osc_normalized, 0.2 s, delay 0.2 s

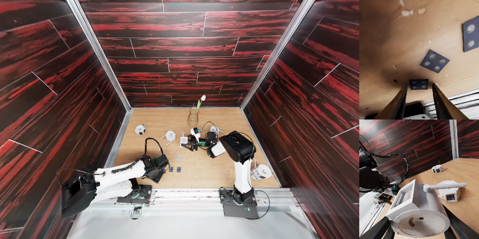R 294 16 112, 0 100 -1, 92 0 -40, 72. L 85 192 13, -1 0 -100, -41 -91 0, 48. Camera -58 26 795, 63 4 -78, 5 -100 -1

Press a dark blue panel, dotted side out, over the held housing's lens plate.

[0.000, 0.000, 0.000, 0.000, 0.000, 0.000, 0.34, 0.000, 0.000, 0.000, -0.002, -0.005, 0.002, 0.48]
